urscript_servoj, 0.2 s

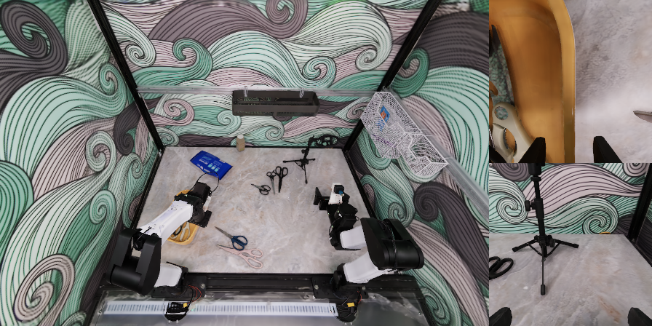R joints -1 91 11 72 2 -2, 364 -318 125, 99 -6 -12, -5 -100 4, 89. L joints -15 79 45 -45 -6 3, 248 256 54, 21 6 -98, -29 -95 -12, 35. Camera -124 65 893, 64 0 -77, 1 -100 1
servoj([-0.0252, 1.5796, 0.1848, 1.2615, 0.0305, -0.0325]) # right
rq_move(0) # right
servoj([-0.2666, 1.3873, 0.7789, -0.7787, -0.1102, 0.0493]) # left
rq_move(156) # left

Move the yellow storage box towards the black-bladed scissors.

servoj([-0.2590, 1.3950, 0.7666, -0.7739, -0.1091, 0.0653]) # left
rq_move(200) # left
